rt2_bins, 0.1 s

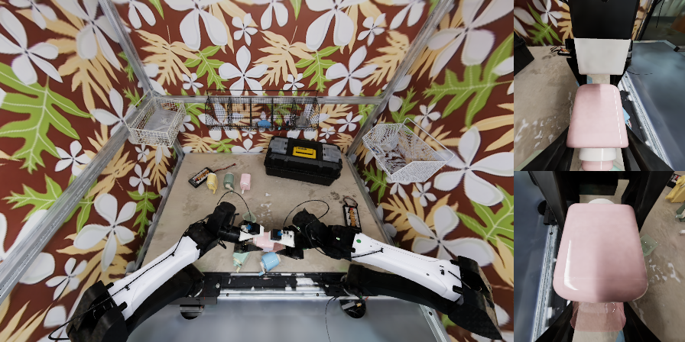R 121 -23 129, 6 67 -74, 100 -8 0, 53. L 129 49 157, -8 -88 -46, -100 8 2, 54. Camera -44 63 795, 63 0 -78, 0 -100 0

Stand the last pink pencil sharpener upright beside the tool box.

0 128 130 128 128 128 128 223 128 128 128 128 128 128 219
